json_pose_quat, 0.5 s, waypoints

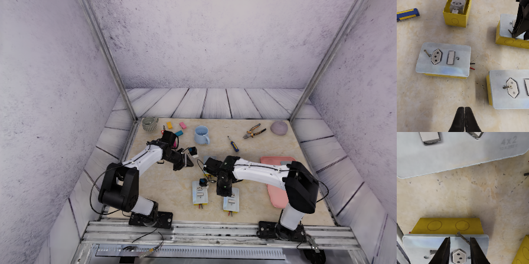R 142 -31 73, -1 -1 -100, 100 -4 -1, 21. L 246 137 126, 9 -71 -70, -99 -14 1, 0. Camera -186 57 890, 65 6 -76, 9 -100 0
{"right": {"position": [0.142, -0.031, 0.073], "rotation": [0.000, 0.723, 0.691, -0.004], "gripper": 0.021}, "left": {"position": [0.246, 0.137, 0.126], "rotation": [0.261, 0.695, -0.603, 0.291], "gripper": 0.000}}

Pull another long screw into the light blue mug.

{"right": {"position": [0.140, -0.036, 0.063], "rotation": [-0.001, 0.724, 0.690, -0.004], "gripper": 0.022}, "left": {"rotation": [0.258, 0.696, -0.604, 0.290]}}
